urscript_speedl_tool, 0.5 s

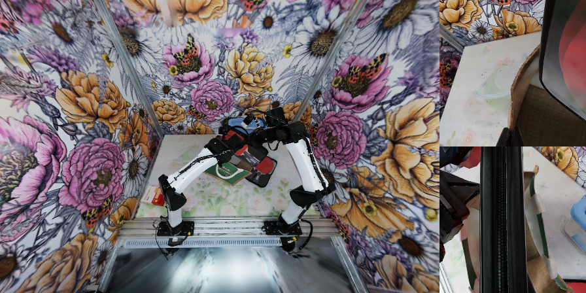R 130 495 462, -65 66 38, 56 7 83, 16. L -31 564 481, -30 57 77, 93 35 10, 5. Camera 882, 0 76 65, 100 0 0

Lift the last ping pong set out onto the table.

speedl(in_tool([0.006, -0.008, -0.028, -0.01, 0.03, -0.04]), a=5) # right
rq_move(255) # right
speedl(in_tool([-0.012, -0.001, 0.001, 0.03, 0.04, -0.02]), a=5) # left
rq_move(255) # left
